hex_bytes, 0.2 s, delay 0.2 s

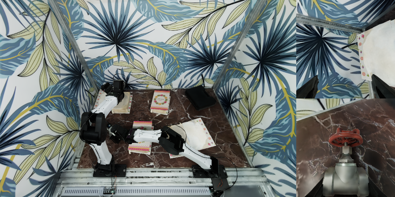R -278 859 378, -67 65 37, 48 0 88, 58. L -327 651 629, -71 37 59, 42 90 -6, 90. Camera 879, -2 77 64, 100 3 0

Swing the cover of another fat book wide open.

8308347577E57DE7CCD06800800800800800800067
